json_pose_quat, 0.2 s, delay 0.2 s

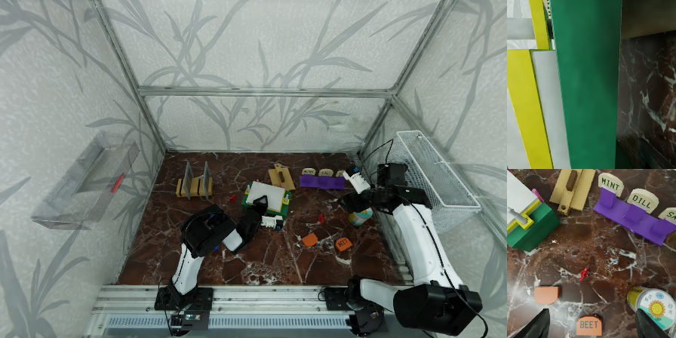R 290 -293 232, 51 25 -82, 44 -90 0, 72. L 360 10 65, 88 -40 -25, -22 10 -97, 76. Camera -115 62 886, 64 -1 -77, 0 -100 1
{"right": {"position": [0.290, -0.293, 0.232], "rotation": [0.069, -0.930, -0.216, -0.290], "gripper": 0.072}, "left": {"position": [0.360, 0.010, 0.065], "rotation": [0.332, -0.428, 0.663, -0.516], "gripper": 0.076}}

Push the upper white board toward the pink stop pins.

{"left": {"position": [0.363, 0.003, 0.060], "rotation": [0.319, -0.415, 0.681, -0.513], "gripper": 0.075}}
